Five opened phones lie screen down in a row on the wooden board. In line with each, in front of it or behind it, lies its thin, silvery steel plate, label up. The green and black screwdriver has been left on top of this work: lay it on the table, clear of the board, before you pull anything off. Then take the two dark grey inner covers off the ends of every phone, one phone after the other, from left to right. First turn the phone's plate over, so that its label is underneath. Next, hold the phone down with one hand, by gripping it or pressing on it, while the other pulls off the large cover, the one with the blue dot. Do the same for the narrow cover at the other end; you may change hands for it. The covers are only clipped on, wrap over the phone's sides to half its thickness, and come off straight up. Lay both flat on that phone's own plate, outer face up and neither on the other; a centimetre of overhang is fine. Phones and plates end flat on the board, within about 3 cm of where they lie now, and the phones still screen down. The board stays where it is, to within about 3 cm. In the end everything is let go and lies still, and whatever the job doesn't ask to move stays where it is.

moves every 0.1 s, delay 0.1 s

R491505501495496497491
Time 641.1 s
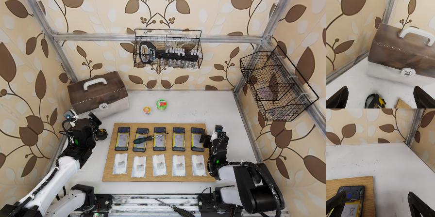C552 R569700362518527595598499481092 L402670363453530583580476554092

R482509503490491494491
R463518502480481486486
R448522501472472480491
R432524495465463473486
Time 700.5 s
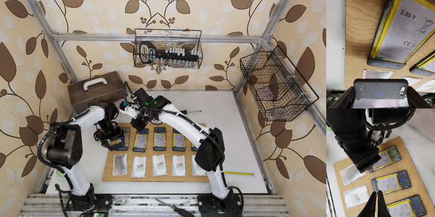C552 R465675356446583511540514591003 L439708341516595472594494534072

R501482495494501507500 L514512454528515511490
R500483497498501505500 L512518469526515506490
R500484497499501504500 L508523489517508503490
R500484497499500504500 L506525498510504501490
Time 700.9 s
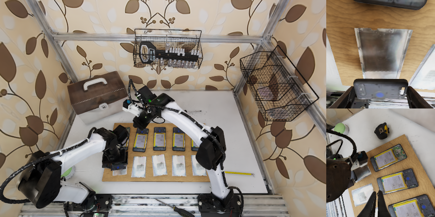C552 R466674355442582506540522589003 L443713318501599488599501512072

R501484498499500504500 L506516508507500499490
R501484498500500504500 L504508509506499499490
R500485498500500503500 L504501510506499499490
R501487499 L504499509506499499490
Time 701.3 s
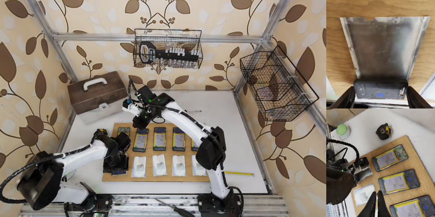C552 R465674355441581504540524589003 L443718316499599490600502509072

R501489499 L503499508506499500490
R502493499 L502499508505499500490
R502498500 L503498508505499500490
L503498508505499500490
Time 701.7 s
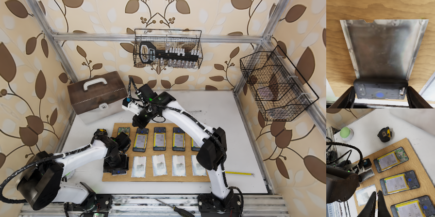C552 R465670354440580505539524589003 L443719316499600491600502510072

R501503501 L503498507505499499490
R501503501 L502498505503500499490
R501503501 L502498503
R500503501 L501498502
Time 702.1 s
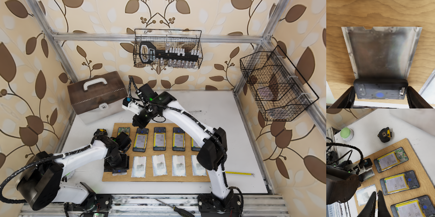C552 R465670354439579505539524589003 L444719318499600494599501510072

R500503501
R500503500
R500503500
R500503500
R500503500
R500503500
R500503500
R500502500
R500502501
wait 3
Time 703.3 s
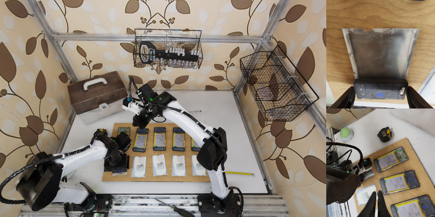C552 R465670354440580505539525589003 L444718318500600495599501510072

hold
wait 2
R497505500497501501500 L500500499500500500514
R494509499494501501500 L500500499500500500513
R490515499489502502500 L500500499500500500512
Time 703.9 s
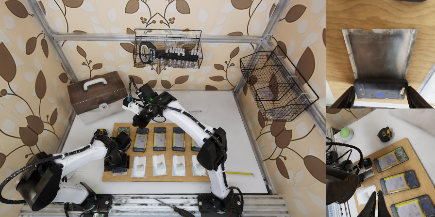C552 R465670354440580505540525588003 L444718318500600495599501510078

R486521498484503503500
R483527500479504504500 L500492500
R481527501477505505500 L500485500
R479526501476505506500 L499477501501500500500
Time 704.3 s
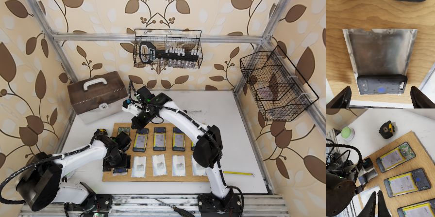C552 R462677354439580496543537582003 L444717318500600495599501510083

R479526500475505506500 L497474500501500501500
R478526499475505506500 L496479509507502502500
R477527499474506506500 L496485519513503502500
R477527500474506506500 L496488532521505502500
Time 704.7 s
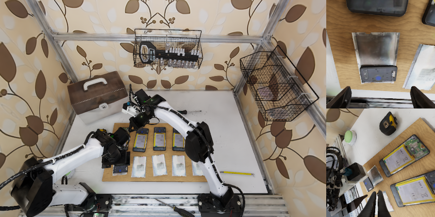C552 R457687356437575482547556569003 L445710321502600500600498510083

R477527501474506507500 L498487543527506502500
R477527502476505507500 L499488552531506502506
R478527502477505507500 L499491556532505502506
R479526502479504507500 L498498555530503503500
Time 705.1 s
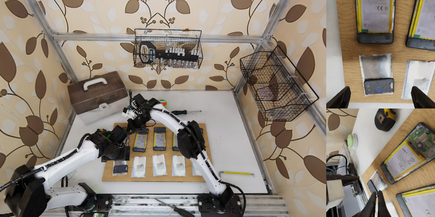C552 R452698356434568469550571550003 L445705331502597523600498503087

R479525501480504507500 L497502555528501503500
R482523501483503506500 L497510546522500502500
R485522501485503505500 L497518536517499502500
R490514500489502503500 L497519522510499502500
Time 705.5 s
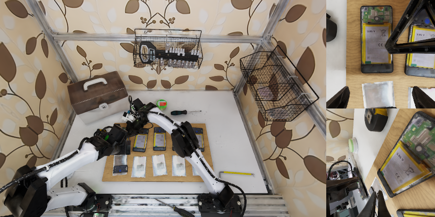C552 R447708357430560461550580534003 L444707343500590544600500501089

R494508500493501502500 L497515512506499501500
R496502500496500502500 L498506510505499500500
R497499499497499502500 L498504509504498500500
R498501499497499502500 L497504507503498501500
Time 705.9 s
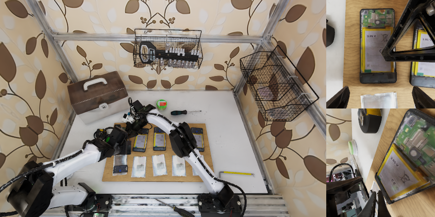C552 R445711358429558460550581529003 L443710345499588547600501500089

R499503498497499501500 L497504505
R500505497496499501500 L497505505
R500505497496499501500 L497505505
R500504497497499501500 L497505504
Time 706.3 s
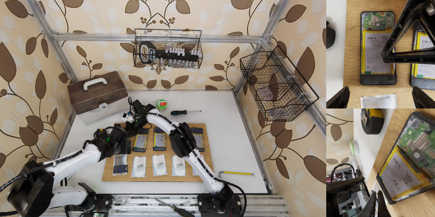C552 R445710358429557459549582529003 L443711346499588548600501501089

R500502498 L498503502
hold
R499498500
hold
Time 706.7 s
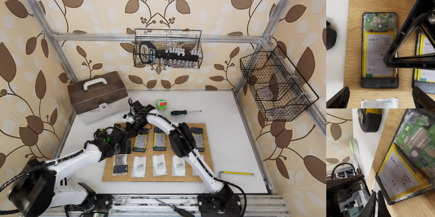C552 R445711357429556457549583527003 L442711347498587549600502502089

hold
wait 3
R499503500 L501502503500500499500
R499504501 L501504508502500498500
R497509501 L501510509
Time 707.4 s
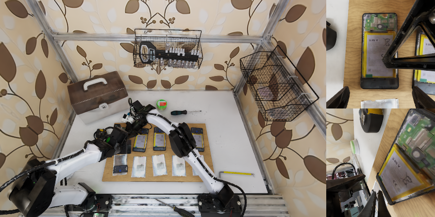C552 R445711357429555457549583527003 L442712347497587550600502502089

R496512501 L501515508
R495515500 L502515505
R494516500 L503512504501501498500
R494512500 L504508504
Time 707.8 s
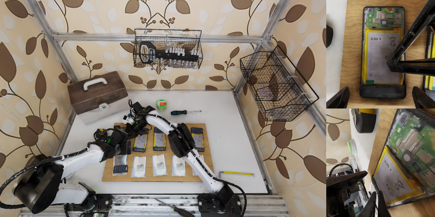C552 R444715357429556457549583526003 L441717348496587549600502504089

R496511499 L504506504501502498500
R499513498500500498500 L503507502500502499500
R501516497500500496500 L502507500
R505525497499501492500 L503505500
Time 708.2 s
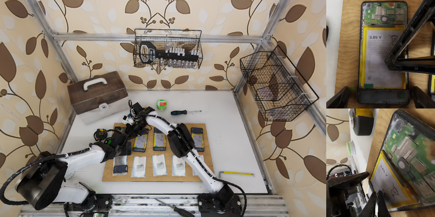C552 R444717358428555457548583527003 L441720348497587550600502503089

R509533497499502489500 L502504498
R514544496499503484500 L501504497
R519555495499503480500 L501504497497501500500
R518554494499503481500 L501504497497501500500
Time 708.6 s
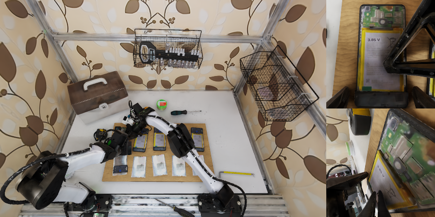C552 R444718358429555457548583527003 L442720349497586551600501503089

R518553495499503481500 L500504497497501500500
R517553496499503481500 L500504496497501500500
R518553496499503481500 L500504496497501500500
R518553496499503481500 L500504496497501500500
R518553496499503481500 L500504496497501500500
R517553495499503481500 L500504496497501500500
R517553495499503481500 L500504496497501500500
R517553495499503481500 L500498496
R518553496499503481500 L501493496
R518553496499503481500 L501494496
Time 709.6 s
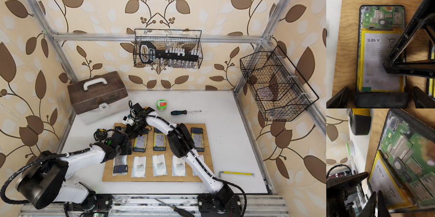C552 R444718358428555457548583526002 L442720349498586551600501503089

R518553496499503481500 L501496497
R517553495499503481500 L501496498
R517553495499503481500 L501496498
R517553495499503481500 L501496498
R518553496499503481500 L501496498
R518553496499503481500 L501496498
R518553496499503481500 L501496498
R517553495499503481500 L501496499
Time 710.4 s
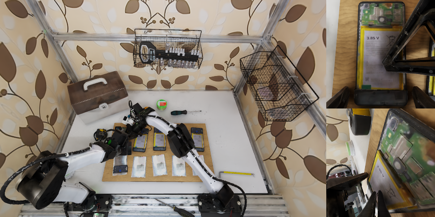C552 R444718358428555457548583526002 L442720348498587549600501503089

R517553495499503481500 L501496500
R517553496499503481500 L501496502
R518553496499503481500 L501496503
R518553496499503481500 L502496504
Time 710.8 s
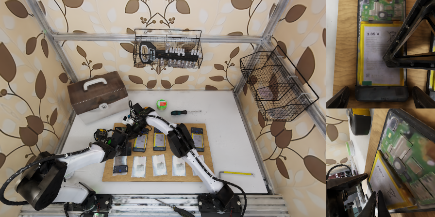C552 R444718358428555457548583526002 L441720347498588547600502502089

R517553496499503481500 L502496504
R517553495499503481500 L502496505
R517553495500503481500 L502497504
R518553496500503481500 L502497504
R518553496500503481500 L501498503
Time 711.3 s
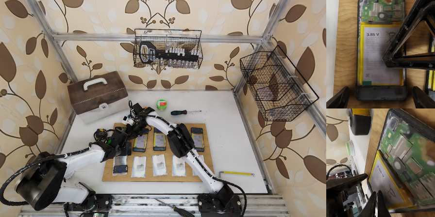C552 R444718358428555457548583526002 L442720347498588547600501502089

R518553496500503481500 L501498503
R518553496500503481500 L501498503
R518553496500503481500 L501499502
R518553496499503481500
R518553496500503481500
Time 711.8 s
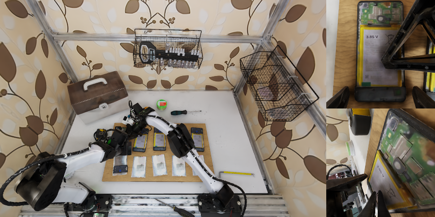C552 R444718358428555457548583526002 L442719348498587548600501502089

R518553496500503481500
R517553496500503481500
R518553496500503481500
R518553496500503481500 L499500500500500501460
R518553496500503481500 L499500500500500501460
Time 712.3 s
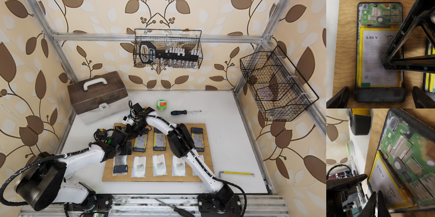C552 R444718358428555457548583526002 L442719348498587549600501502080

R518553496500503481500 L500500500500500501460
R518553496499503481500 L500500500500500500460
R518553496499503481500 L500500500500500500460
R518553496500503481500 L500500500503500500490
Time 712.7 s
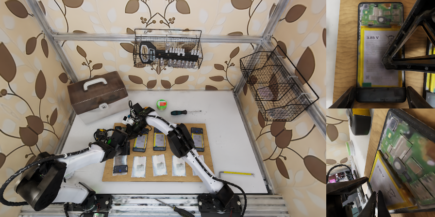C552 R444718358428555457548583526002 L442719348498587549600501502072

R517553495500503481500 L500499500506500500490
R517553495499503481500 L499499500509500500490
R518553496499503481500 L498498501512499500490
R518553496500503481500 L499497501512499500490
R518553496500503481500 L499497501511499501490
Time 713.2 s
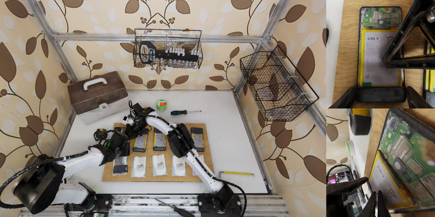C552 R444718358428555457548583526002 L442719348498584555600501502072

R517553495500503481500 L498495501508499501490
R518553496499503481500 L498493501506499500490
R518553496499503481500 L498491501504499500490
R518553496500503481500 L498490501
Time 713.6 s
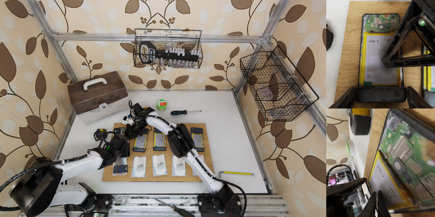C552 R444718358428555457548583526002 L442717348497579561600501503072

R517553495500503481500 L499493499
R517553495499503481500 L499494497
R518553496499503481500 L499496497
R518553496500503481500 L499499496
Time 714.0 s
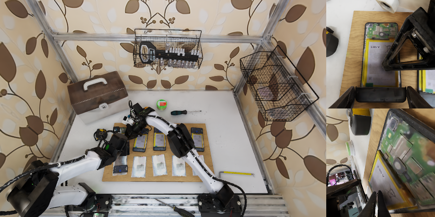C552 R444718358428555457548583526002 L442714349497578563600501503072

R518553496500503481500 L498501496
R517553495499503481500 L499502497
R518553496499503481500 L499501497
R518553496500503481500 L499501498
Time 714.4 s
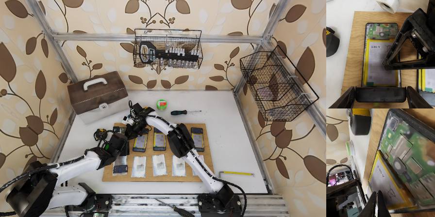C552 R444718358428555457548583526002 L442714349497578563600501503072

R518553496500503481500 L499501498
R518553495499503481500
R518553496499503481500
R518553496500503481500
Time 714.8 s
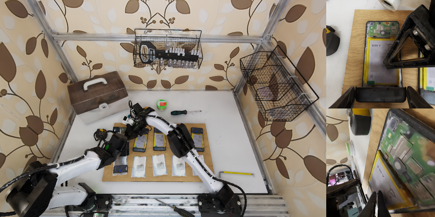C552 R444718358428555457548583526002 L441714348497578562600502503072

R518553495500503481500
R517553495500503481500
R512538497500502486500 L501493500
R506521498501501491500 L501487501501500499490
R501509498501501496500 L498486495498498500490
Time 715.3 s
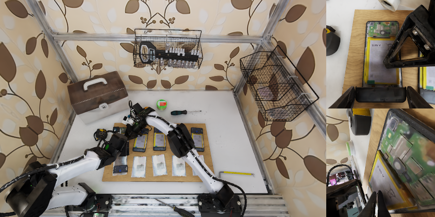C552 R444718358428555457548584526002 L442713348497578562600502503072

R497496499502500500500 L493490487495497501490
R500491497 L492499473491495502490
R503486495501500498500 L491505463488493502490
R505479496502501498508 L494516458486493501490
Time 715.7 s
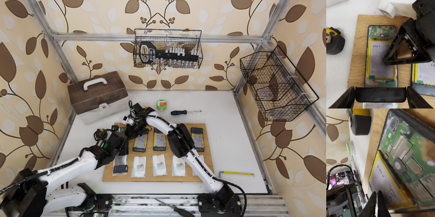C552 R444718358428555457548584526002 L442708345497579561600501504072

R506471498504502498508 L495523459485492501490
R506465504506508497527 L498527473490494500490
R503460511508513497523 L500528485494495499490
R504454515510519497535 L496528490496496500490
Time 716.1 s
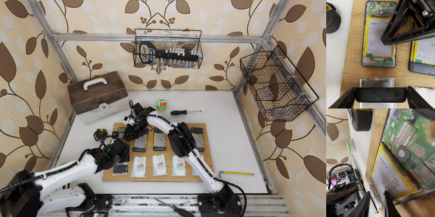C552 R446715357429556458551583524026 L444711336496585553600500507072

R504453518511523498523 L496525493497498501490
R507455516510525499534 L496516495
R508455516510526501523 L496512496
R507465509508520501526 L496510495
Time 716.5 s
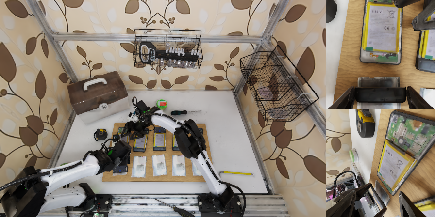C552 R450707358426562473560578517070 L443716335495586551600500509072

R506474503505514501515 L495510495
R502481503504509502508 L495510495497499501490
R500485503504506501500 L495509495498499501490
R499484504505504502500 L495509495
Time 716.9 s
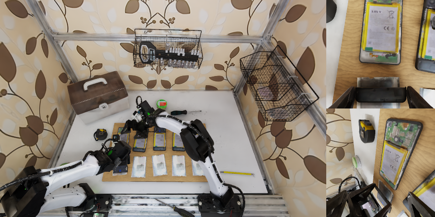C552 R453704358424563483562577511090 L443716335495586551600500509072

R498481504506503502500 L496508495
R498481503505503502500 L497505497
R498481503505503502500 L499503499
R498482502505502502500
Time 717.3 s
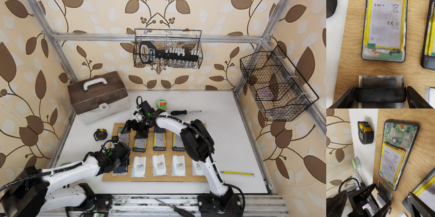C552 R453703359424563485563577510090 L442718334494586550600501509072

R498487501504501502500
R498495500
R499503498
R500505498
